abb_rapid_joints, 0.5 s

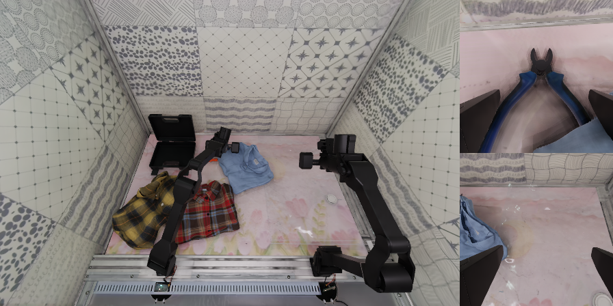R joints 1 71 73 -46 -1 1, 351 -295 269, 73 3 -68, 1 -100 -2, 86. L joints -22 145 120 -22 -12 -13, 609 93 41, 69 -6 -72, -8 -100 0, 86. Camera -115 61 868, 63 0 -78, 0 -100 1
T_ROB_R: MoveAbsJ [0.9,70.9,73.4,-45.6,-0.8,1.1], vmax, fine, tool0;
T_ROB_R: g_MoveTo 86.0;
T_ROB_L: MoveAbsJ [-22.4,145.0,119.9,-22.1,-12.3,-12.9], vmax, fine, tool0;
T_ROB_L: g_MoveTo 86.0;

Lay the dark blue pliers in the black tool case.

T_ROB_L: MoveAbsJ [-21.4,152.9,129.2,-23.1,-11.2,-11.8], vmax, fine, tool0;
T_ROB_L: g_MoveTo 51.7;
